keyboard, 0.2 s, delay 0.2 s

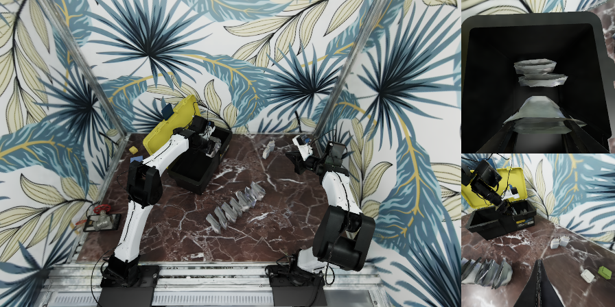R 240 659 520, -62 38 68, 74 0 67, 0. L -110 782 665, 24 84 48, 90 0 -44, 56. Camera 894, 0 78 62, 100 0 0

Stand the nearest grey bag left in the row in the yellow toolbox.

L> d1 x17
